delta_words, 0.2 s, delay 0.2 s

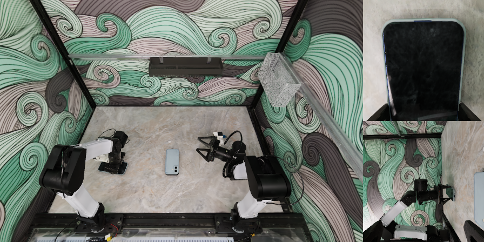R 90 707 445, -91 1 42, 0 100 -3, 92. L -355 863 407, -27 96 4, 15 0 99, 73. Camera 883, 0 76 65, 100 0 0

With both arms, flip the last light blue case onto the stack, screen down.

R right 0 open 1 L right 20 up 56 away 4 tipaway 13 cw 4 tipright 7 close 18
